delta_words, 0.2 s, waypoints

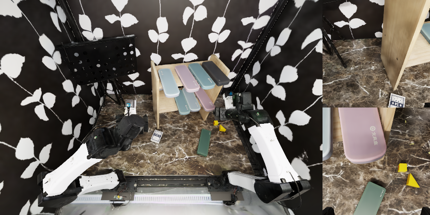R 351 586 449, -3 75 66, 100 0 4, 84. L -112 498 352, 6 44 90, 100 -1 -6, 88. Camera 887, 1 77 64, 100 -1 0

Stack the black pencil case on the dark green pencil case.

R left 6 up 91 away 12 tipaway 14 ccw 11 tipleft 1 open 1 L right 0 tipaway 0 open 1
